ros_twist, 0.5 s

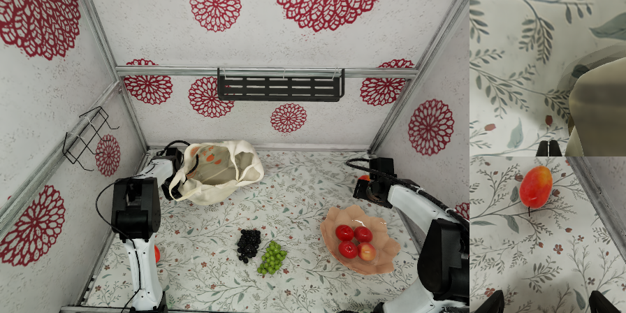R 408 -402 113, 47 -34 -81, -45 -89 10, 70. L 444 329 27, 16 1 -99, 49 -87 7, 1. Camera -96 73 818, 70 3 -71, 4 -100 -1

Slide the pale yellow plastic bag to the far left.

right_twist: {linear: {x: 0.129, y: -0.039, z: -0.054}, angular: {x: -0.09, y: -0.07, z: -0.30}}
right_gripper: {position: 0.071}
left_twist: {linear: {x: -0.010, y: 0.136, z: -0.013}, angular: {x: 0.02, y: 0.01, z: 0.23}}
left_gripper: {position: 0.000}
